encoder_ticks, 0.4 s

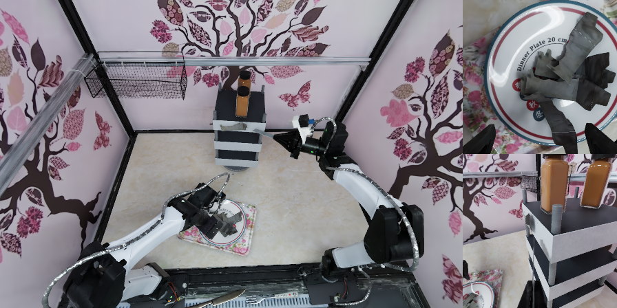R joints 2 84 62 14 -60 -5, 391 -143 321, 46 89 -8, 89 -46 -3, 2. L joints -42 74 45 -43 4 7, 199 125 78, 22 -24 -95, -74 -68 1, 93. Camera -112 80 870, 62 -7 -78, -9 -100 2
2076,3004,2757,2204,1368,1991,2,1571,2889,2564,1559,2090,2125,93

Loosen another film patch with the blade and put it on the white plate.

2076,3004,2757,2204,1368,1991,0,1571,2892,2569,1558,2090,2124,93
